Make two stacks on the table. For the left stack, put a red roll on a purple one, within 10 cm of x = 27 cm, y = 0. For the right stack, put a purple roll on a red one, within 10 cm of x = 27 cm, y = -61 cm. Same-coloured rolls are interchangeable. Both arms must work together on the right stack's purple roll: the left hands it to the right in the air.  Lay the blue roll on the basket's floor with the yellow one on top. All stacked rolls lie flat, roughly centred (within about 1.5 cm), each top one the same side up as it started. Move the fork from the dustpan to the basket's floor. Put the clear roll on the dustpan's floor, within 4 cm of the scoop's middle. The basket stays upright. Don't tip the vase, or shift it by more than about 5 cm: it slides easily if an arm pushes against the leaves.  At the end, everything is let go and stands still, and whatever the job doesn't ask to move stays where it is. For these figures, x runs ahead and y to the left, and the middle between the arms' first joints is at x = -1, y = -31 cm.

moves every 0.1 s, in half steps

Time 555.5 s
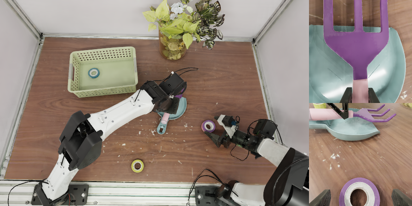C568 R562687300429543555561500579074 L520685323526595519593481469020

R499466496 L453416507498524501490
R498472497 L452420506498526501490
R498474497 L436426518499530498490
R496474498496502498500 L426436521498534497490
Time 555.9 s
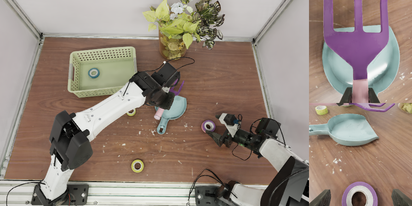C568 R562682300429543555562501579074 L513675324528595516589481458020

R496474498495502496500 L425446516498536497490
R491476502490506493500 L420454517498534497490
R484480505482510489500 L418464514497532500490
R476484505478514487500 L420468513496530498490
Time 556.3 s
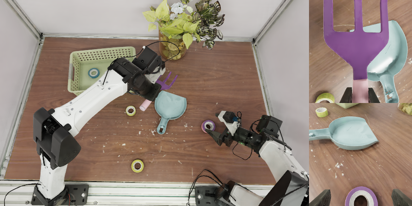C568 R559678300431547555562501578074 L501668330531594512582480446020

R478492511478518487500 L415468513496530498490
R484500515479524488500 L414468515496530498490
R488508517480526487500 L415466513495528496490
R488510517482528486500 L418462514496528495490
